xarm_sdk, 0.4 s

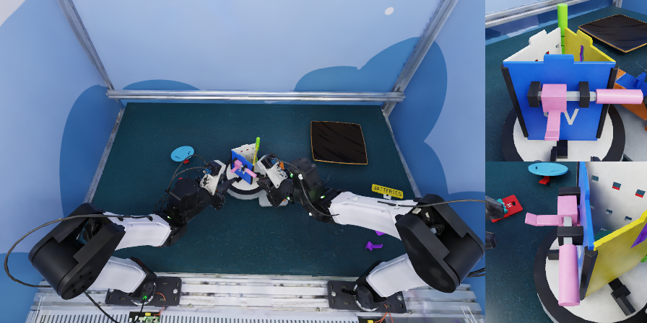R 300 -19 120, 51 68 -52, 78 -62 -5, 4. L 303 88 132, 76 -59 -27, -61 -79 -1, 25. Camera -123 27 847, 57 2 -82, 2 -100 0
right.set_servo_cartesian([299.7, -19.1, 119.8, -174.5, -58.3, 46.7])
right.set_gripper_position(36)
left.set_servo_cartesian([302.7, 88.2, 132.1, -177.5, -74.1, -40.2])
left.set_gripper_position(230)

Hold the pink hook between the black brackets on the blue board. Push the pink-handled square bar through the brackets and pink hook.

right.set_servo_cartesian([301.3, -18.0, 129.7, -174.3, -60.5, 47.0])
right.set_gripper_position(0)
left.set_gripper_position(238)
